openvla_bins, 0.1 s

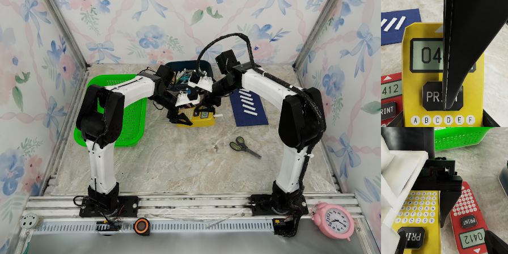R 35 -105 871, -69 33 65, 14 -82 56, 86. L 0 -46 888, 75 47 47, -16 81 -57, 71. Camera 842, 1 -53 -84

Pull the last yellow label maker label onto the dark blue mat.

143 134 116 129 124 132 193 128 128 128 128 127 128 165
